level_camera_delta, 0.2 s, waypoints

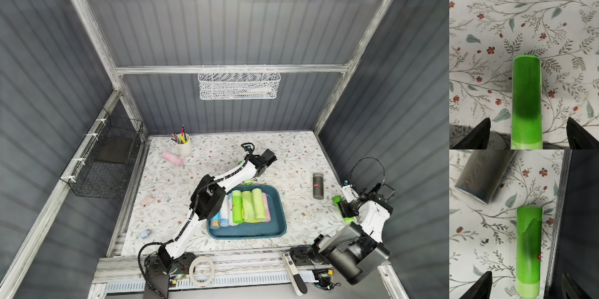R 560 801 329, 21 89 41, 94 -30 17, 70. L 123 816 539, -12 81 58, 98 0 20, 71. Camera 908, 0 77 63, 100 0 0

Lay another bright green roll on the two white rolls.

R500500500500500500501 L498554513499500500501
